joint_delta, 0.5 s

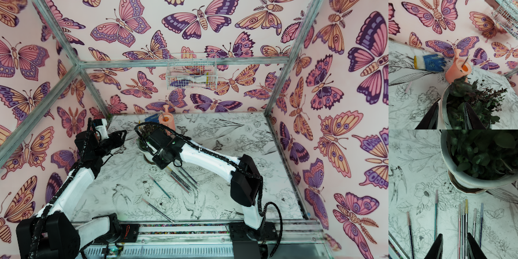R joints 58 110 102 -52 4 9, 267 97 187, 31 39 -87, 75 -66 -3, 31. L joints 9 66 43 3 25 -22, 383 293 249, 90 -30 -31, -11 -86 50, 32. Camera -119 -64 864, 64 1 -77, -1 -100 -2

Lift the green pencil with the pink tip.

R552735730290496574501 L421384444625362403501
